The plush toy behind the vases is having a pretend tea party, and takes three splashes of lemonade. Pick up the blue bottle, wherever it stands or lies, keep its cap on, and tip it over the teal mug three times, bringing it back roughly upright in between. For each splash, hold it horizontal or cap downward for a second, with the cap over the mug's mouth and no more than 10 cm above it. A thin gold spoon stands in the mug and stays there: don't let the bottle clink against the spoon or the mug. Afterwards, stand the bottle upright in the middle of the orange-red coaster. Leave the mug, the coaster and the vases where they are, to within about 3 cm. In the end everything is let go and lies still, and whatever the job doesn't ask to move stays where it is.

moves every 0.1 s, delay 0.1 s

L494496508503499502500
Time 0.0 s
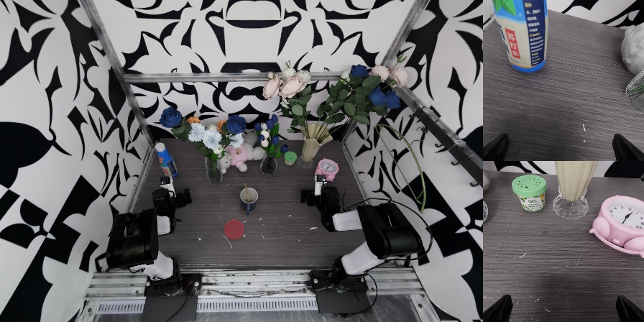C551 R587708378502550587600494501094 L428706373498547588598483512093

L488491515505498504500
L476481532512496509500
L465467546519494513500
L460459552523493516500
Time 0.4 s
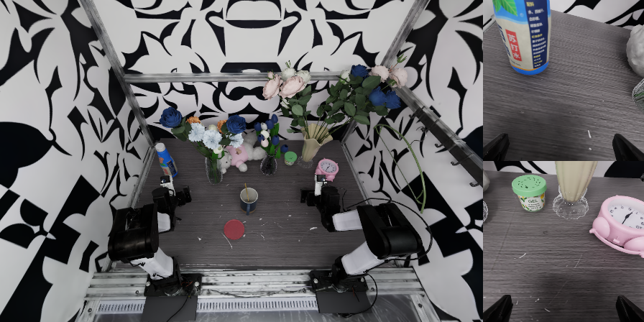C551 R587708378502550587600494501094 L425707378495546589598485513093

L460455551524493517500
L470460538520495514500
L478467527516496511500
L488477513511498507500
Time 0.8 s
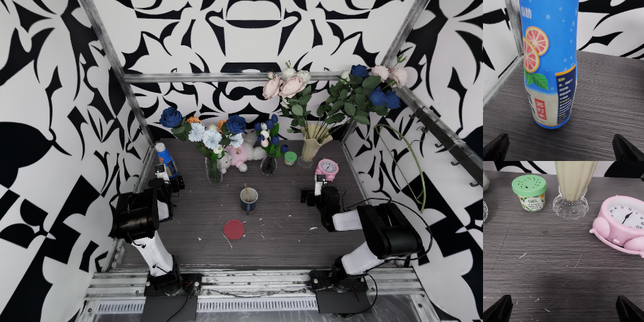C551 R587708378502550587600494501094 L415699391485529594598495517093

L492484507508499505500
L494488504505499504500
L495490504504499503500
L496491504504499502500
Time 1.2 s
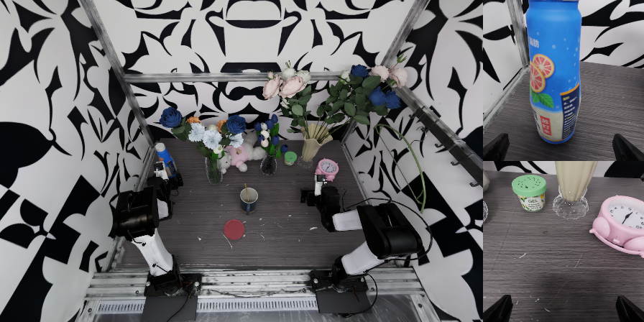C551 R587708378502550587600494501094 L413696393483524596598498518093

L496491504504499502500
L497492503503499502500
L497495502
L498498501
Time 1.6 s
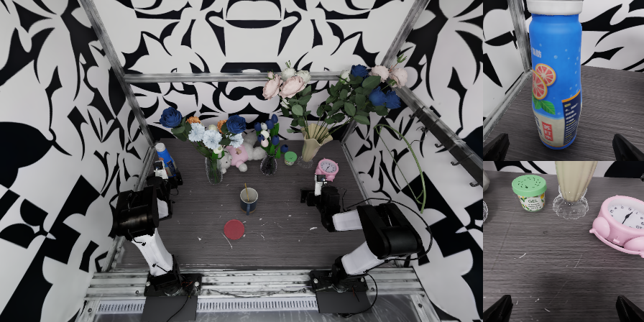C551 R587708378502550587600494501094 L413695394482521596598499518093

hold
hold
hold
hold
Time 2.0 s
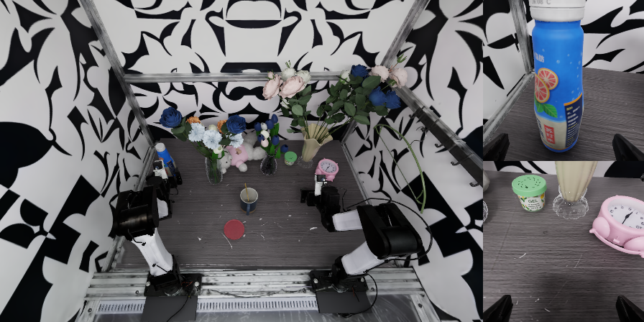C551 R587708378502550587600494501094 L412694394482520596598499519093

L499505505502500500500
L498509511503500500500
L495515521505500501500
L494515527507500501500
L493508530508500501500
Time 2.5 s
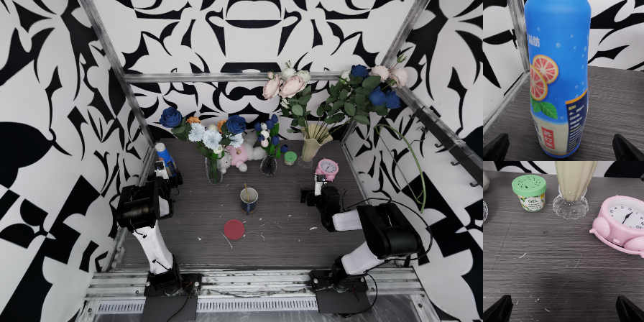C551 R587708378502550587600494501094 L411699398482519596598500519093

L494501528508501501500
L496493523506501501500
L498492519504500500500
L499496512
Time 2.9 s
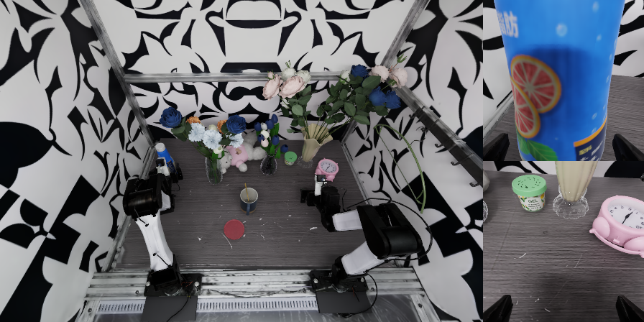C551 R587708378502550587600494501094 L409701408481513597598500519093

L501502507
L503508502498501498460
L503510500497501498460
L504510500497501498462
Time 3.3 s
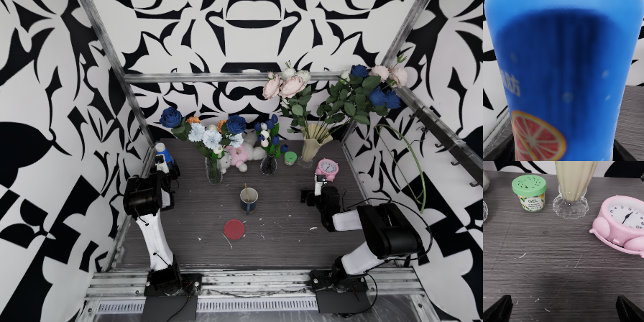C551 R587708378502550587600494501094 L408699410481509598598501519070

L503509500497501498473
L503509500497501498473
L503509499497501498473
L503501499497500498490
L503493498497500498490
L507479495497500498490
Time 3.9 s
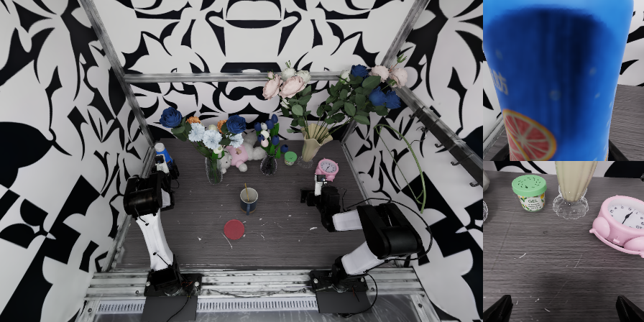C551 R587708378502550587600494501094 L408699410481510598598501519064

L511465492497500498490
L513461491
L512457492
L506466494505500501490
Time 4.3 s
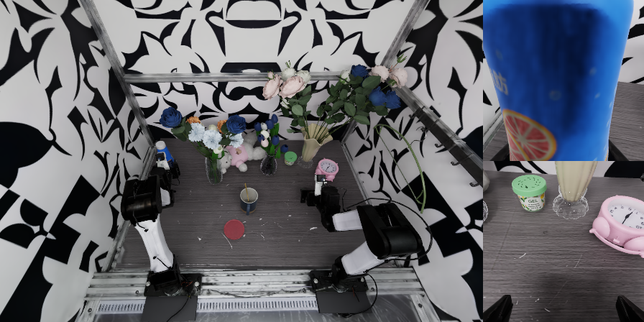C551 R587708378502550587600494501094 L411694409482516597598499518064

L502477495504499501490
L501482496504499501490
L500479497505499501490
L501477498506500501490
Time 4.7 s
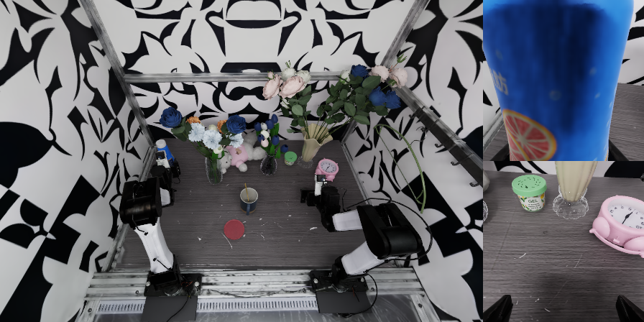C551 R587708378502550587600494501094 L411693408482518597598499519064

L501476498507500502490
L501476499507500502490
L501478500506500502490
L501484500505500501490
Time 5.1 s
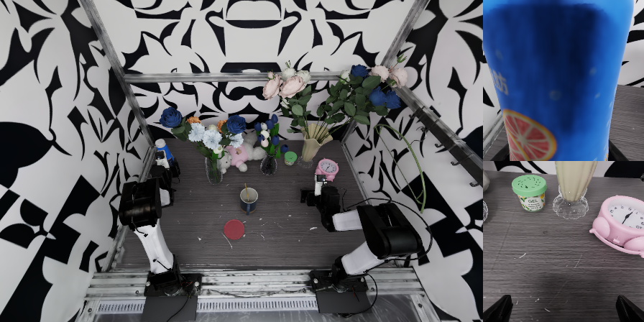C551 R587708378502550587600494501094 L412691407482516597598499519064

L501491500503500501490
L500497500
hold
hold
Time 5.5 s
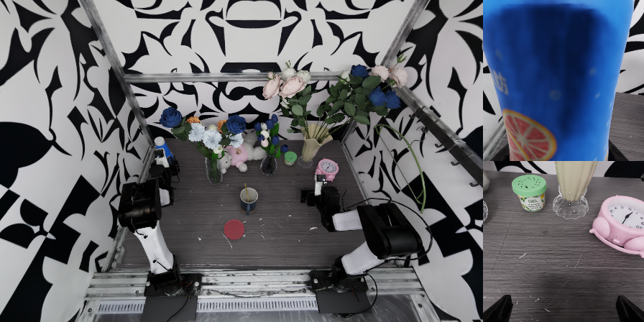C551 R587708378502550587600494501094 L412687408481512597598500519064

hold
L507500493
L513499486499498500490
L528497470499497499490
L538492460500495499490
L544489451501494499490
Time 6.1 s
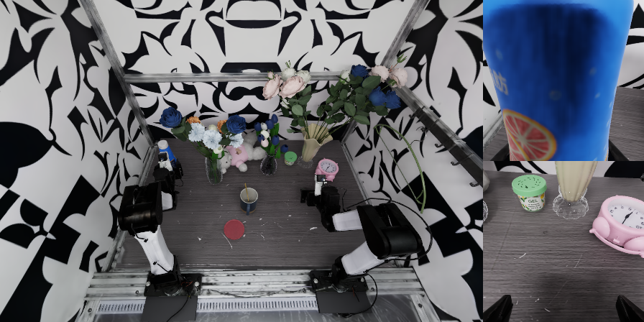C551 R587708378502550587600494501094 L419688401481515597598500519064

L545488449502493499490
L542489448503492498490
L540491448502491498490
L539493451502492498490
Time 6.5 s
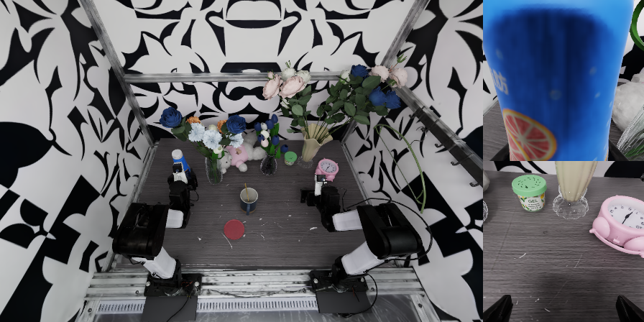C551 R587708378502550587600494501094 L439683384481513597598499519064

L539494454501492499490
L541497459498493500490
L542499462496494502490
L544496470494494504490
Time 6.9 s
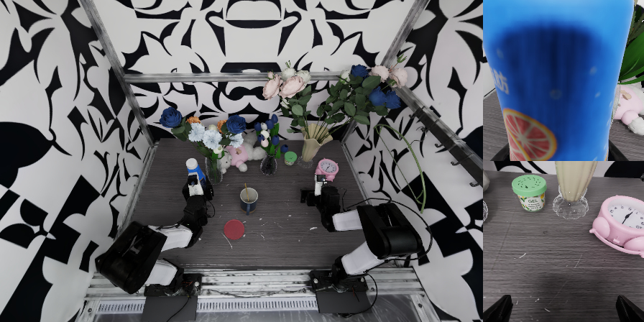C551 R587708378502550587600494501094 L459676370484506599599495516064

L546493477493494505490
L543489491491495515490
L538487500490496525490
L522498505486497543490
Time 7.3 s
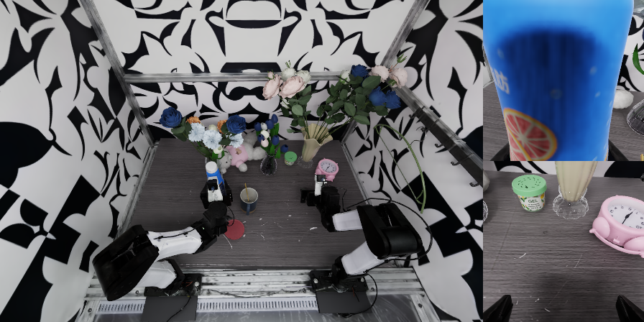C551 R587708378502550587600494501094 L478669362487506599599496513064

L512510506483499559490
L504517504481502574490
L501518502480505583490
L501515502480507589490
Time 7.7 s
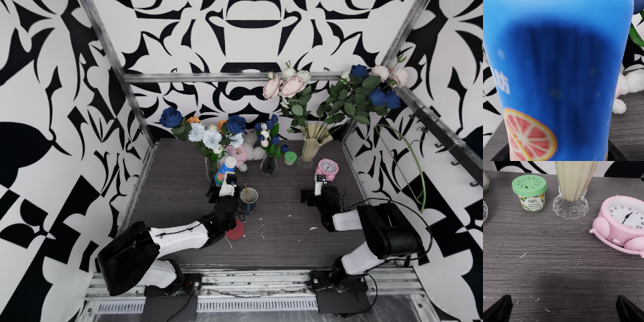C551 R587708378502550587600494501094 L482666364483509598590542511064

L502511502480508591490
L502509503482508586490
L503508503483507581490
L503507503486506567490
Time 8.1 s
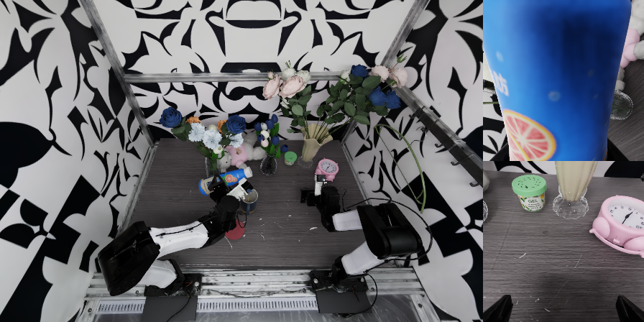C551 R587708378502550587600494501094 L482668363483511598533594495064

L503507503487505556490
L503507503490503539490
L503507503493502525490
L503507503495500515490
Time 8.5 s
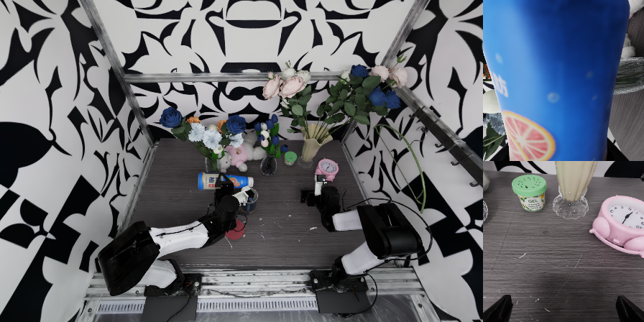C551 R587708378502550587600494501094 L482668363482511598486598486064

L503506503496500510490
L503506503496500507490
L503506503497500505490
L503506503497499504490
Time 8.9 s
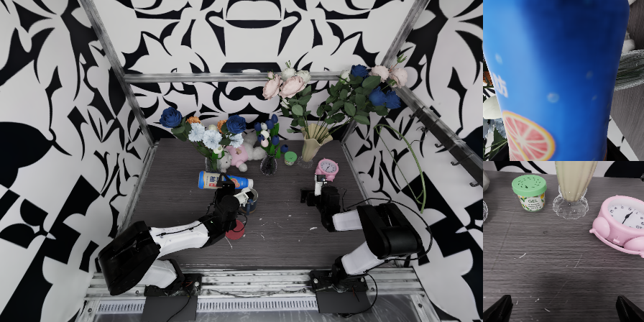C551 R587708378502550587600494501094 L482668364482512598479596484064

L501506502498499503490
L500503501
hold
hold
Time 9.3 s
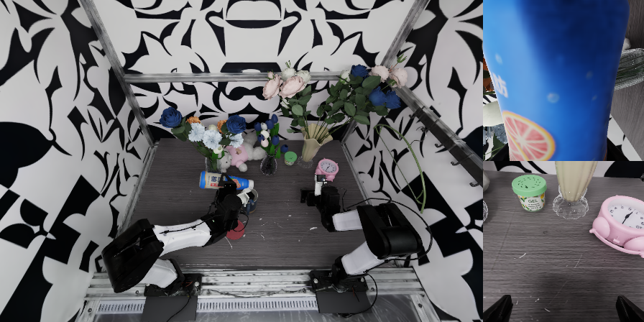C551 R587708378502550587600494501094 L482670364481514597475595482064

hold
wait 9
L500499500502499490490
L500499499504498481490
L501499499507496464490
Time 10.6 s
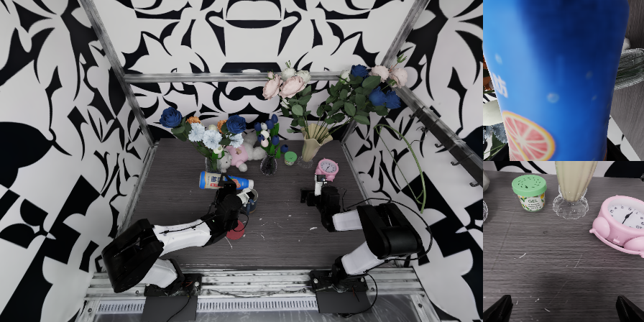C551 R587708378502550587600494501094 L482670364481514597479596482064

L501499499509494450490
L501499499512492435490
L501499498514491426490
L500500498514490420490
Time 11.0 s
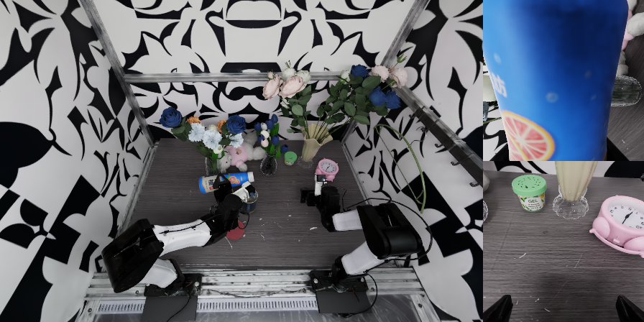C551 R587708378502550587600494501094 L482670364481513597525597492064

L500500498515490417490
L500500498514490420490
L500500498514491425490
L500500498511493438490
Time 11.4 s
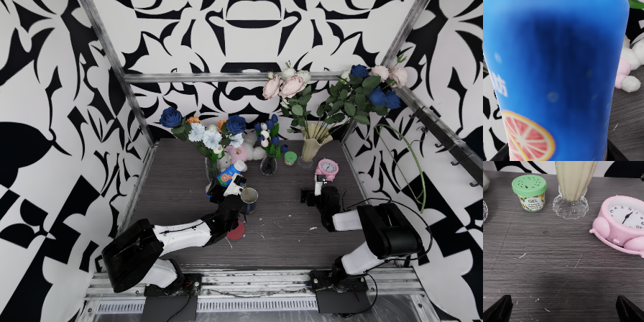C551 R587708378502550587600494501094 L483669364481513597584553509064

L500500498509494449490
L499500498504497476490
L499500498500500499490
L499500498495503525490
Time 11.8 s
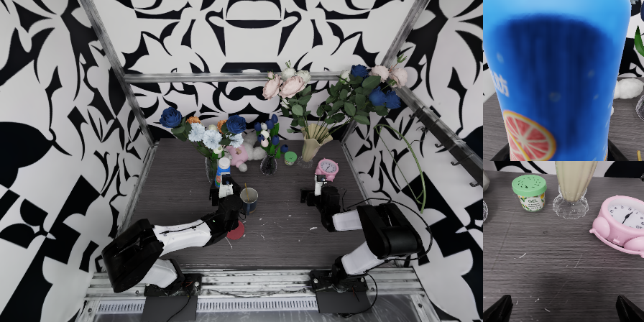C551 R587708378502550587600494501094 L483669364481513597598511517064

L499500498492506544490
L499500498489508562490
L499500498486509574490
L499500498485510581490
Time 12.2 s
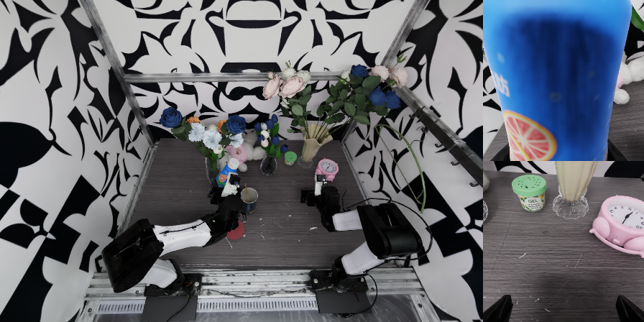C551 R587708378502550587600494501094 L483669364481513597587548510064

L499500498485511584490
L499500498485510581490
L499500498486510576490
L499500498488508563490
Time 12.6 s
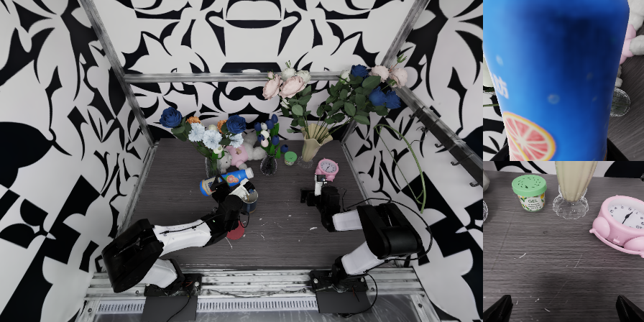C551 R587708378502550587600494501094 L483670364481513597530595493064

L499500498490507553490
L499500498493505535490
L500500498496503522490
L500500498498502512490
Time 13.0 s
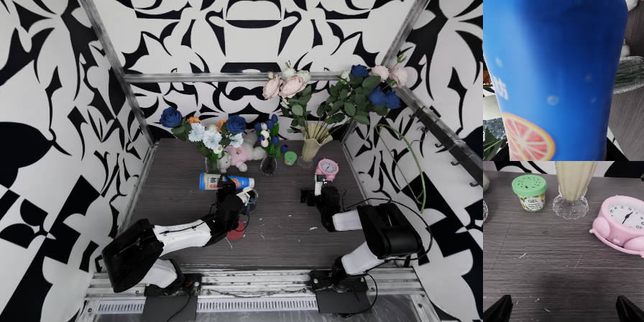C551 R587708378502550587600494501094 L483670364481514597483597483064

L499500498499501506490
L499500499499501503490
hold
hold
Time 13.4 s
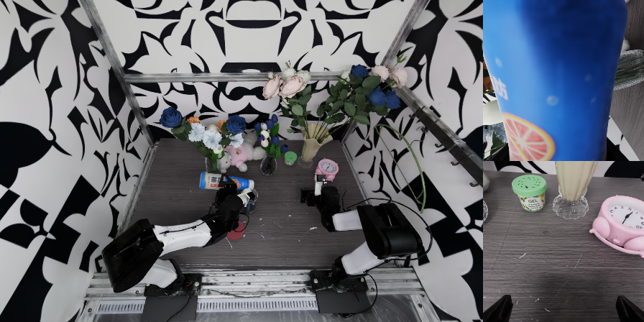C551 R587708378502550587600494501094 L483670364481514597477596482064

hold
hold
hold
hold
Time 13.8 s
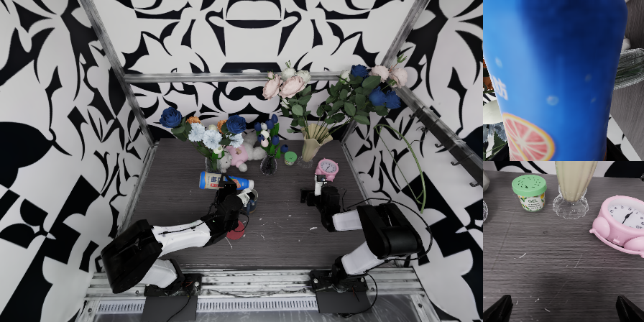C551 R587708378502550587600494501094 L483669363481513597476596482064

L500502499
L500502499502499491490
L500502500503498481490
L500502500507496464490
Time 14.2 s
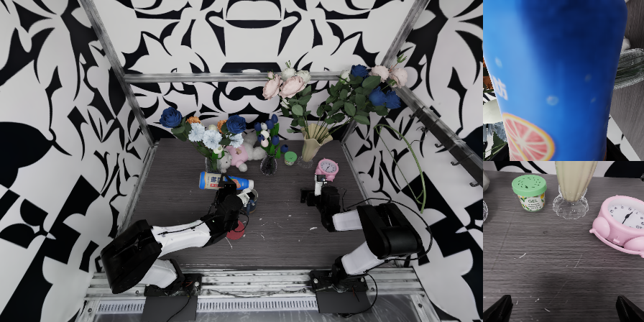C551 R587708378502550587600494501094 L483669363481514597479596482064

L500502500509494450490
L500501499512492436490
L500501500514491426490
L500501500515490419490
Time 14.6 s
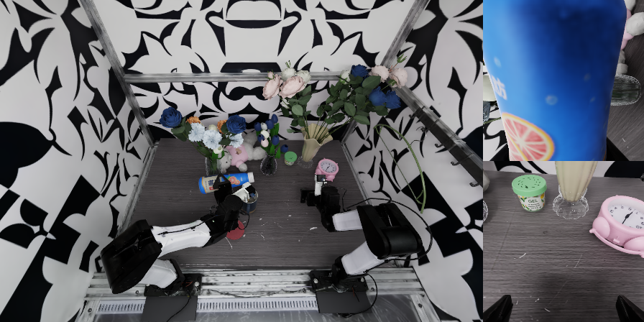C551 R587708378502550587600494501094 L483669363481514597524597491064

L500501499516489415490
L500501500515490418490
L500501500514490423490
L500501500512492436490
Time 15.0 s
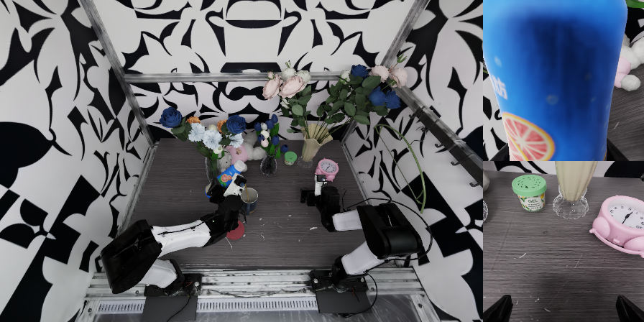C551 R587708378502550587600494501094 L483669363481513597584554509064

L500501499510494447490
L500501500505497475490
L500501500501500498490
L500501500496503524490
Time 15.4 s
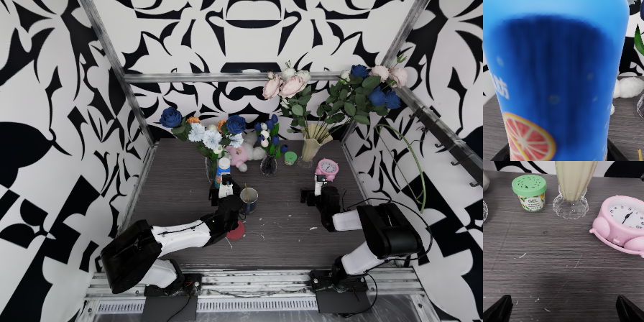C551 R587708378502550587600494501094 L483669363481513597598513517064

L500502499493505542490
L500502499489508560490
L500502500487509572490
L500502500486510579490
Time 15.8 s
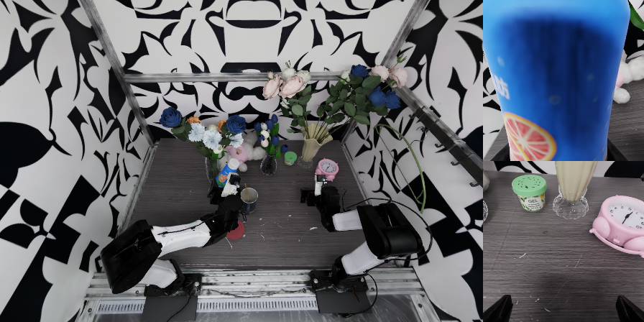C551 R587708378502550587600494501094 L483669363481513597587549510064

L500502500485510583490
L500502499486510579490
L500502499487509575490
L500502500489508563490
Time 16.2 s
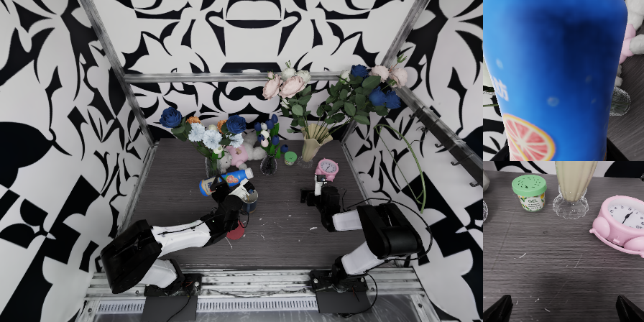C551 R587708378502550587600494501094 L483669363481513597529595492064

L500502500491506552490
L500501500494504534490
L500502500497502520490
L500502500498501510490
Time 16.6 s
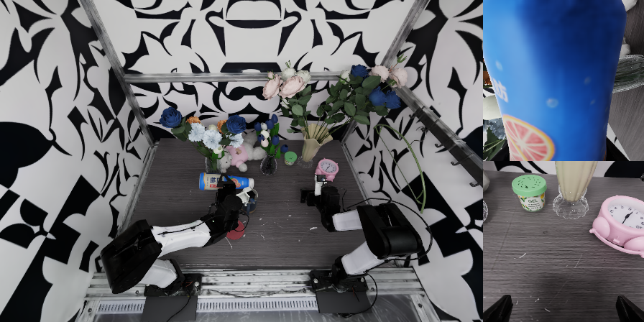C551 R587708378502550587600494501094 L483669363481514597482597483064

L500502500499501505490
hold
hold
hold
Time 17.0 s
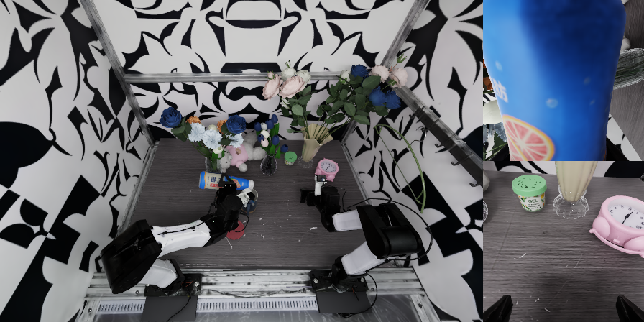C551 R587708378502550587600494501094 L483669363481514597476595482064

hold
hold
hold
hold
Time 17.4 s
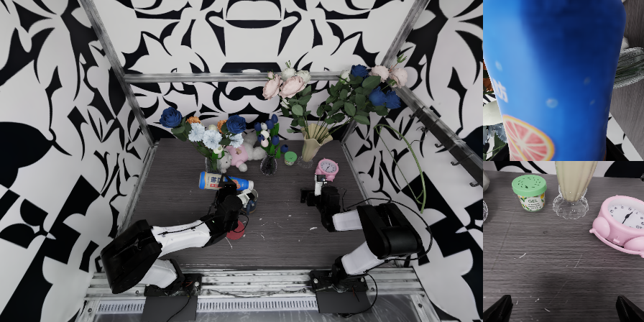C551 R587708378502550587600494501094 L483670363481514597475595482064

hold
hold
hold
hold
hold
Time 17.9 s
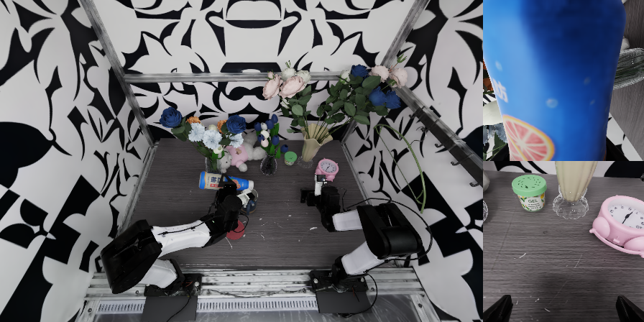C551 R587708378502550587600494501094 L483670363482514597475595482064

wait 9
L500500500502498490490
L500500500503497481490
L500500500506495465490
L500500500509494452490
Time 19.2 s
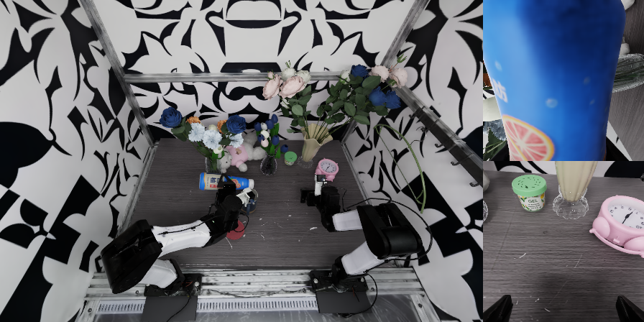C551 R587708378502550587600494501094 L483670363482514597486598484064

L500500500511492438490
L500500500513490427490
L500500500514490421490
L500500500515489418490
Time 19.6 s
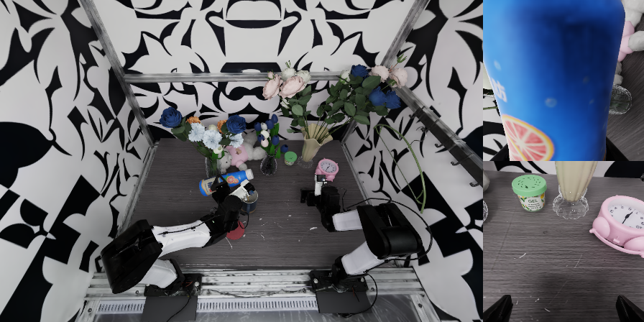C551 R587708378502550587600494501094 L483670363482513597543590496064

L501502491513492421490
L502504482512495426490
L506510463508501439490
L508509451507506448490
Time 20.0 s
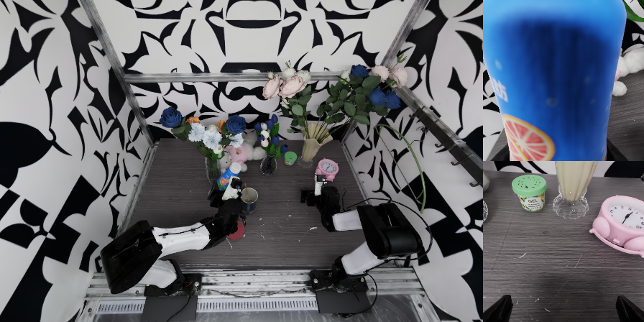C551 R587708378502550587600494501094 L484672360486514598592539508064

L515514446504511465490
L520519448502514478490
L522526459502513488490
L521529469502511492490
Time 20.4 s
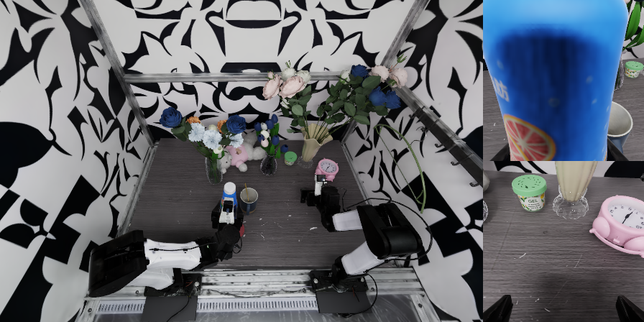C551 R587708378502550587600494501094 L491680342508514599599506492064

L513529484502505494490
L506523492502502493490
L501509498503499492490
L499501500503498492490
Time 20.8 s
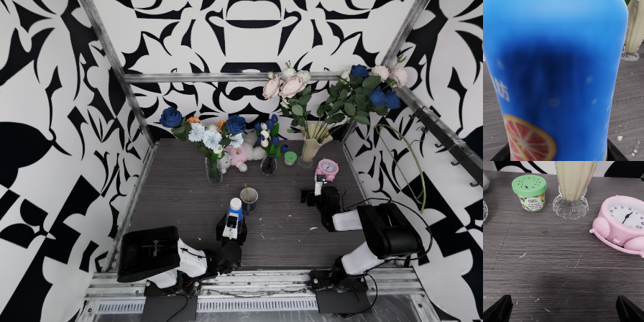C551 R587708378502550587600494501094 L496692336517515597598506482064

L499495501502498494490
L498495500502498496490
L497497500
L497498500
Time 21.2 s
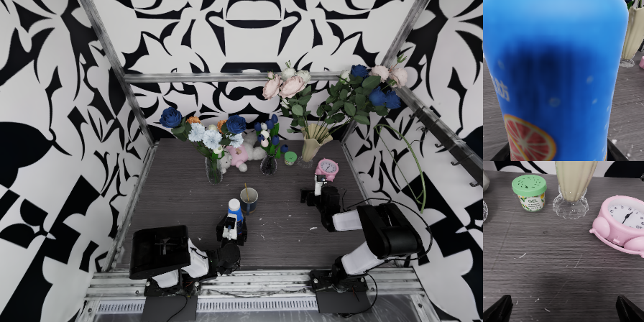C551 R587708378502550587600494501094 L496692336518512598598499482064

L497500500501498502490
L496501500500498503490
L497502500500498503490
L498502500500499503490
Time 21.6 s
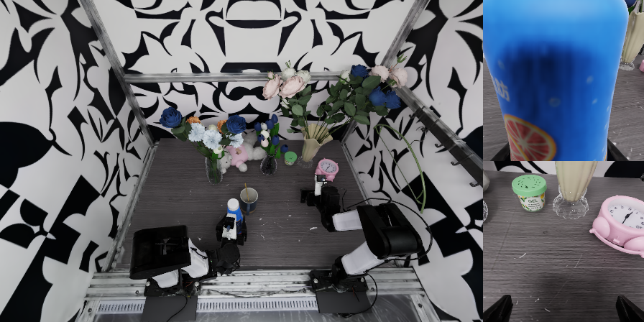C551 R587708378502550587600494501094 L496691336517511598599497483064

L499502500
hold
hold
hold
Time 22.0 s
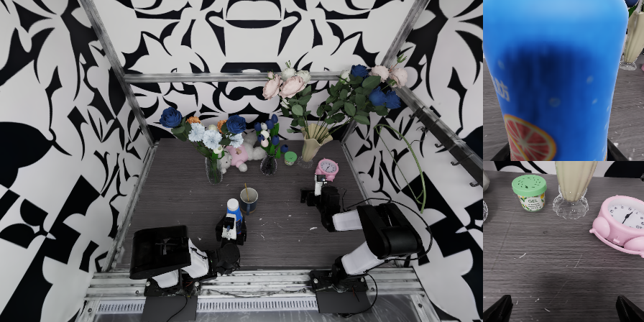C551 R587708378502550587600494501094 L495691336516511598599498484064

hold
hold
hold
hold
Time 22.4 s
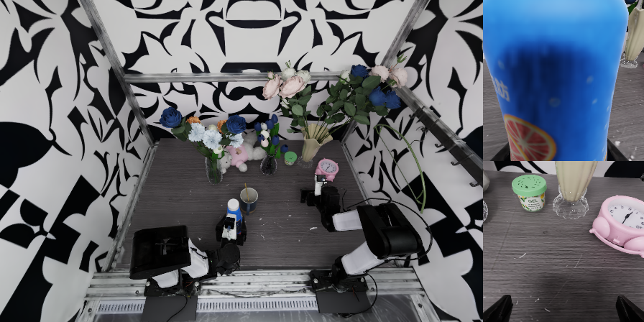C551 R587708378502550587600494501094 L495692336516511598599500484064

L500502500
L499504500
L499508501
L498510501502500498490
L499510501502500497490
L500508500502501496490
